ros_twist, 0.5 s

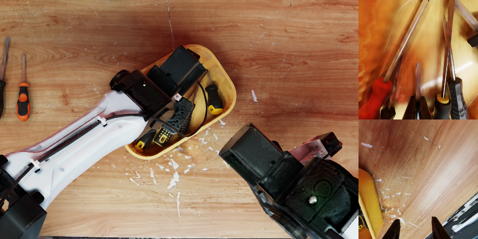R 176 -138 120, 17 0 -99, -84 -52 -14, 40. L 312 31 17, 17 -10 -98, -54 -84 -1, 5. Camera 159 4 757, 17 0 -99, 1 -100 0

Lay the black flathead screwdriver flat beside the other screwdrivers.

right_twist: {linear: {x: 0.000, y: 0.000, z: 0.000}, angular: {x: 0.00, y: 0.00, z: 0.00}}
right_gripper: {position: 0.040}
left_twist: {linear: {x: 0.009, y: -0.009, z: 0.123}, angular: {x: -0.01, y: -0.01, z: 0.00}}
left_gripper: {position: 0.000}
